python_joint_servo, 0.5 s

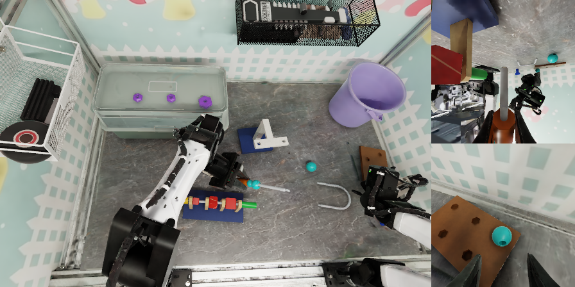R joints -7 82 25 1 47 48, 257 -463 53, 30 -78 -54, -93 -36 0, 50. L joints -22 107 82 -67 55 -83, 266 51 146, -30 -75 -58, 90 -43 8, 18. Camera 127 179 750, 40 -8 -91, -4 -100 7
right.servo_j([-0.123, 1.433, 0.435, 0.024, 0.824, 0.835])
right.gripper.move(0.050)
left.servo_j([-0.388, 1.866, 1.437, -1.165, 0.952, -1.444])
left.gripper.move(0.018)

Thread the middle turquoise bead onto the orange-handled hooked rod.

right.servo_j([-0.138, 1.453, 0.405, 0.116, 0.806, 0.780])
right.gripper.move(0.051)
left.gripper.move(0.000)
